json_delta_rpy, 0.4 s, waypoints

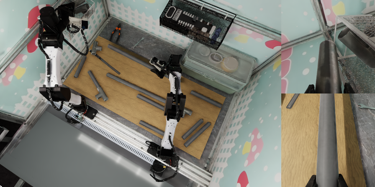R 463 15 75, 1 81 -59, 100 1 4, 27. L 389 479 454, 95 23 -20, -25 23 -94, 32. Camera -76 -184 1206, 28 16 -95, 49 -87 0

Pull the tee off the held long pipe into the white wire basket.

{"right": {"position": {"x": 20.0, "y": -2.3, "z": -4.6}, "rotation": {"roll": -3.5, "pitch": -7.1, "yaw": -1.3}, "grip": 0.00}, "left": {"position": {"x": 2.4, "y": 10.6, "z": 16.4}, "rotation": {"roll": 3.5, "pitch": -3.0, "yaw": 1.0}, "grip": 0.00}}
